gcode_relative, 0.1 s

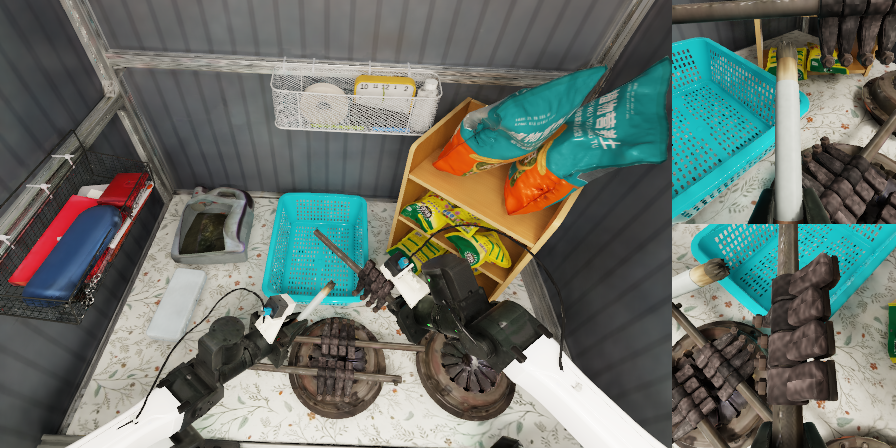R 258 -96 239, 46 46 -76, 69 -72 -1, 16. L 243 99 170, 67 -68 -31, -70 -71 3, 14. Camera -47 17 871, 62 2 -78, 6 -100 2

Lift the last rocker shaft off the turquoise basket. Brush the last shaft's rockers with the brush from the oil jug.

T1 G91 G1 X0.0 Y0.0 Z0.0 A0.0 B0.0 C0.0 S0.0
T2 G91 G1 X1.0 Y-2.3 Z-0.9 A0.0 B-0.1 C-0.3 S0.0
